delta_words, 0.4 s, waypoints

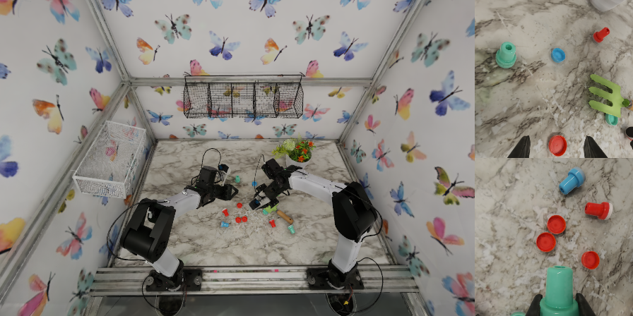R 88 802 395, -55 82 -16, -60 -25 76, 25. L -18 795 465, 64 64 41, 76 -45 -47, 46. Camera 887, 1 77 64, 100 -1 0

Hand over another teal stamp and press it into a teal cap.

R left 18 up 20 away 38 tipaway 2 cw 15 tipleft 16 close 11 L right 14 up 36 near 28 tipaway 3 ccw 8 tipright 21 open 1
